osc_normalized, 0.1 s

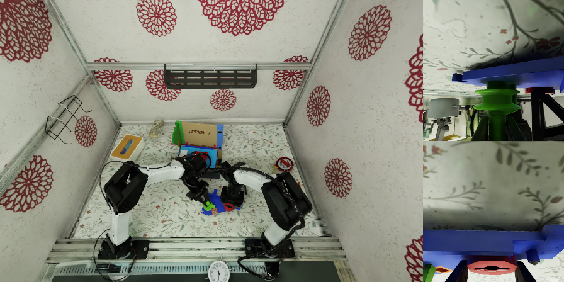R 178 -148 30, -22 11 -97, -27 -96 -5, 42. L 179 -41 60, -46 -52 -72, 69 -72 7, 16. Camera -130 -64 879, 64 0 -77, -1 -100 0

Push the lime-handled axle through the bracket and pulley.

[0.000, 0.000, 0.000, 0.000, 0.000, 0.000, 1.00, 0.000, 0.000, 0.000, 0.000, 0.000, 0.000, 0.28]
